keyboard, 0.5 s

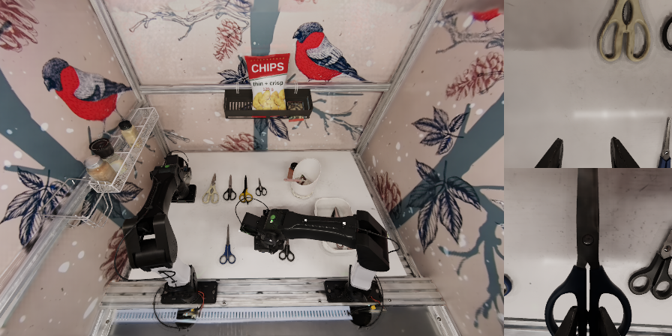R 53 796 290, -5 99 14, 100 5 2, 15. L -274 746 465, 0 98 20, 100 0 0, 38. Camera 883, 0 76 65, 100 0 0

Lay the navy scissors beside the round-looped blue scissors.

R> a60 f19 s13 q1 x15
